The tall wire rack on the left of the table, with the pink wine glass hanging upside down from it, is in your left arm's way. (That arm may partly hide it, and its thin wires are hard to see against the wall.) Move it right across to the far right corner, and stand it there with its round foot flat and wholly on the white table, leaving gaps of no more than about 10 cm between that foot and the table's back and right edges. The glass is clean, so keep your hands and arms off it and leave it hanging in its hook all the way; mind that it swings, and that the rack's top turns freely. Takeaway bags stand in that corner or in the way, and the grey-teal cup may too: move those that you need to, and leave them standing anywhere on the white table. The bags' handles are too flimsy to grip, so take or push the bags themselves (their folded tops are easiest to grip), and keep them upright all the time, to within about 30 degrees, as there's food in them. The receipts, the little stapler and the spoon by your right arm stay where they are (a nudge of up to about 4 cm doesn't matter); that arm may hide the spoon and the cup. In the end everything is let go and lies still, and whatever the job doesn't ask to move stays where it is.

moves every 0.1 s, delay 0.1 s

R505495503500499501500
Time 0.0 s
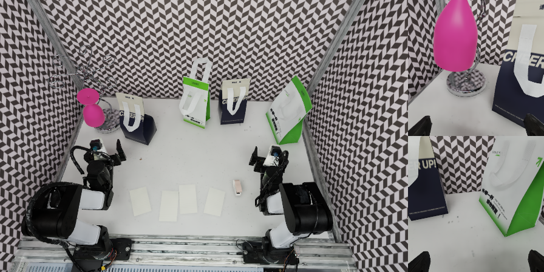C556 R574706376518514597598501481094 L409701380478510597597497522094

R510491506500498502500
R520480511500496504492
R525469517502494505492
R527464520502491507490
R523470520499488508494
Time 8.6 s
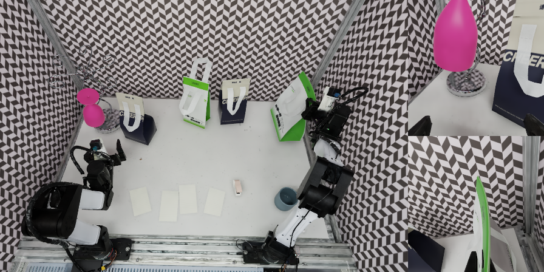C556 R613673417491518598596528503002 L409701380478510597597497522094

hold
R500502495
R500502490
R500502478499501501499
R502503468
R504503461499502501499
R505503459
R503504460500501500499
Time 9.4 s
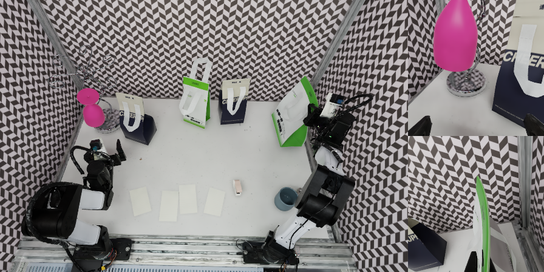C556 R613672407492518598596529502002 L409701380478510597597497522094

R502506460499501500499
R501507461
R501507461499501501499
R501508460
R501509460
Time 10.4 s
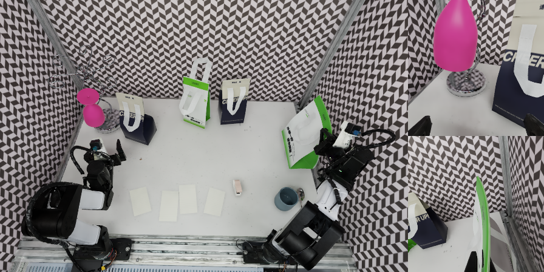C556 R615668374499514599597525498002 L409701380478510597597497522094

R498521479495499505499
R498525484495499505499
R498527487495499506499
R498525489496499505499
R499520491496499505499
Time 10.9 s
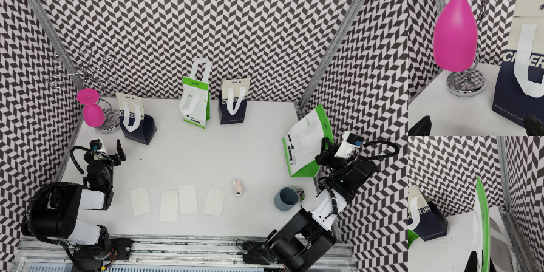C556 R614671367498515599597525498002 L409701380478510597597497522094

R499519494497500504499
R499518496497500503499
R499521497497500503499
R500518497498500503499
R500515498498500503499
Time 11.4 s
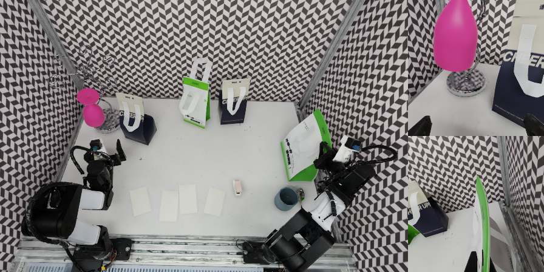C556 R614674365498516599596526498002 L409701380478510597597497522094

R501513498498500503499
R501512499498500503499
R501512499497500504499
R501513499497500504499
R501513499497500504499
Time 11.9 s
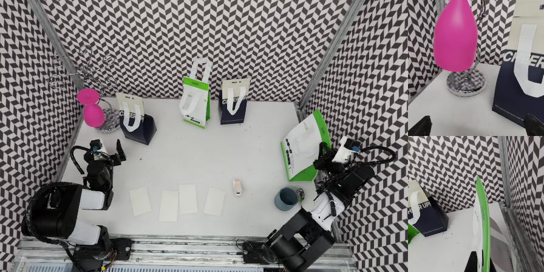C556 R614675365498516599597526498002 L409701380478510597597497522094

R501512499497500504499
R501509500498500503499
R500504500
R500502500
hold
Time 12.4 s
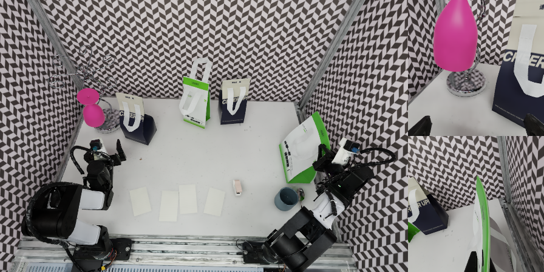C556 R614678365497517598596528498002 L409701380478510597597497522094

hold
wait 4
R500500500500500500540
R500500500500500500540
R500500500500500500529
hold
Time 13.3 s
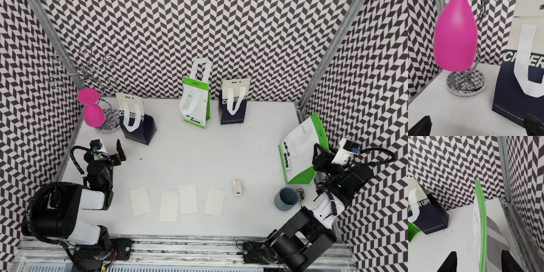C556 R614678365497518598596529498041 L409701380478510597597497522094

hold
hold
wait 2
R500496494 L500496500
R501493488 L500493499
R501485477 L499482498499500500500
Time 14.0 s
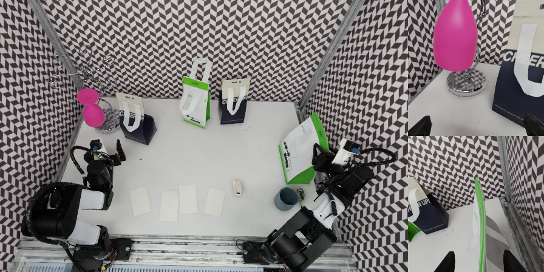C556 R614678364497518598595530497044 L409701380478511597597497522094

R498477469 L499474498498499500500
R491466466500498494500 L498464498496499500495
R485460468500496492500 L498462499493498500495
R473455481498494486500 L496466500489498500493
R464456492495493482500 L496472500486498500500
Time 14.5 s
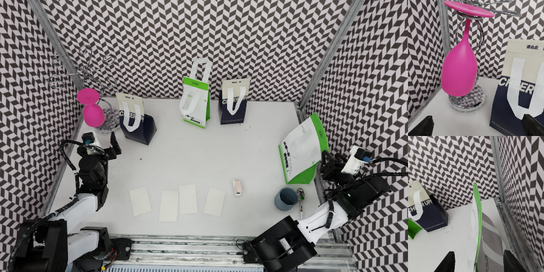C556 R615669352501518598596526494044 L409683379478505597597495522089

R458460502493492480506 L494476502484498500494
R459464507492494478506 L495476503484498500500
R463469507491496478505 L493473506485497500494
R466471507490498477500 L491470508487496500495
R469469506491499476500 L489470512487496500493
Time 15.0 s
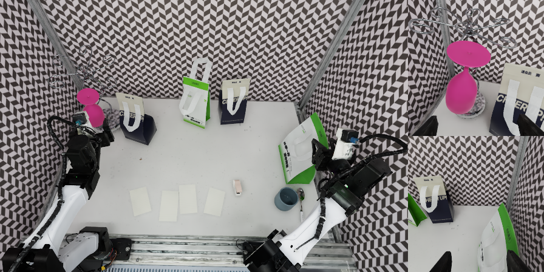C556 R599651355494524597600500506051 L409665382477514596597498523080

R471468506491499475500 L488473516487496500495
R480476504492501480500 L488478519487496500494
R489485502493502484500 L489481520488497500500
R499497499494504490500 L490485521489497500495
R503501498496504494500 L490487521490497500500
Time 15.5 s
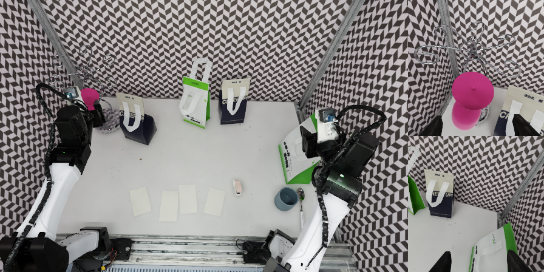C556 R587640358494533594596477514052 L406650390474524594596501527071

R503499497498503496500 L490490521492498500495
R501495498500502496500 L490490522493498500500
R500494498501501496500 L490492522493498500500
R500493499501501497500 L492491524494498500500
R499492499502501497500 L492493524494498499495
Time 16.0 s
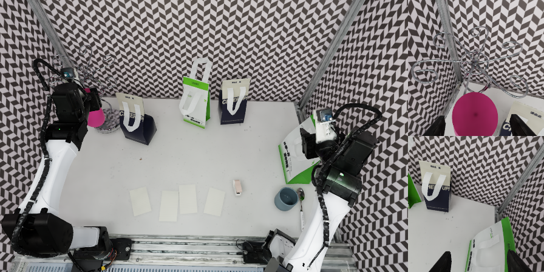C556 R588642358497537593596475513052 L403645400472531591596503529066

R499493499 L491495524495498499495
R500496499 L491497523495498500495
R500497499 L491499521495499500500
R500497499 L493499516496499500500
R500497499 L493499514497499500500
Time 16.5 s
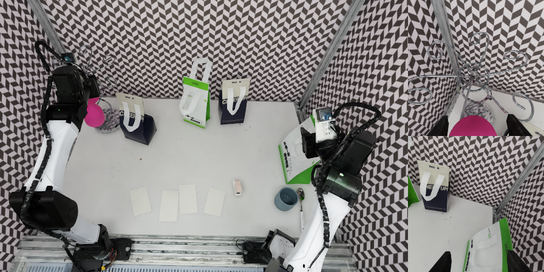C556 R588640358499536593596473512052 L401642410470535589595505530060

R500497499 L495499512
L495499512498499499500
L495500511
L495500510498499500500
L495500510
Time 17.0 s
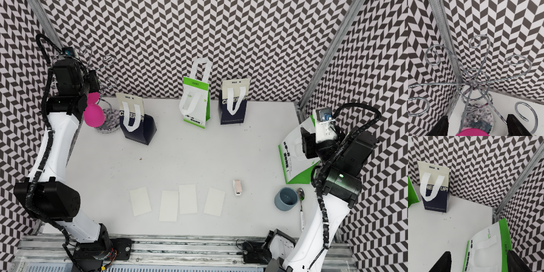C556 R588640358499536593596473512052 L400642414470537588595505530060

L495500510498499500500
L495500509
L495501506
L496501503
L496501502
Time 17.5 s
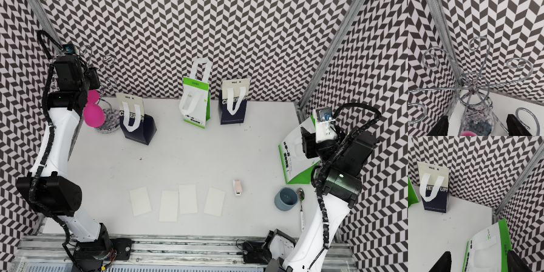C556 R588640358499536593595472511052 L400642417470538587595506531060

L496500503
L497499503
L497500502
L499501501
hold
